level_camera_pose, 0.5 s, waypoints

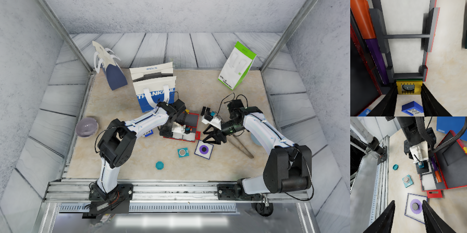R 143 722 235, -78 60 -15, 18 45 87, 52. L -41 827 295, -3 100 -2, -16 -3 -99, 42. Camera 850, 0 90 43, 100 0 0
R536681309422560485518545587052 L490707324497600498484497401042

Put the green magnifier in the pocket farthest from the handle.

R536681309421560486518545588052 L490706324497600497484496401057
